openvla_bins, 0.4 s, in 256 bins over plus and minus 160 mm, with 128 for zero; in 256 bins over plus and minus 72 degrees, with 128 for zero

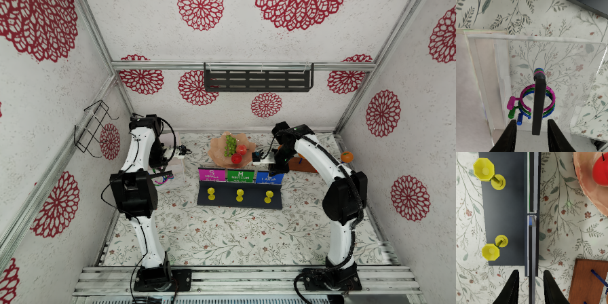R 185 82 891, -26 60 76, 5 -78 63, 25. L -284 60 892, -3 61 79, 28 76 -58, 32. Camera 894, 0 -63 -78

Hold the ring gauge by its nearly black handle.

131 116 115 129 128 128 70 127 128 128 128 128 128 87
